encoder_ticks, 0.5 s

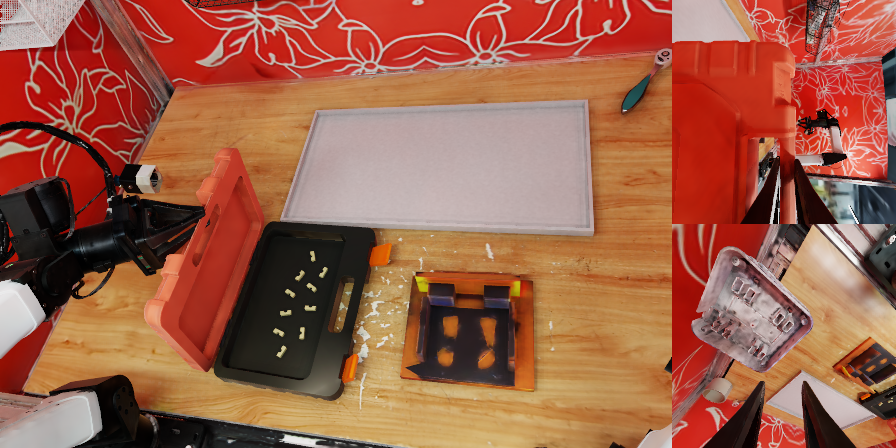R joints -31 94 97 -92 0 114, 243 -455 221, 3 -1 -100, -56 83 -2, 39. L joints 15 54 26 -5 74 -53, 243 197 217, 46 -88 -15, 0 -17 99, 16. Camera -92 -191 705, 53 32 -79, 19 -95 -26
1694,3114,3157,1003,2044,3340,39,2214,2657,2345,1989,2888,1440,16

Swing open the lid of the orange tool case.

1694,3118,3155,1006,2045,3339,37,2214,2663,2356,1965,2886,1457,13
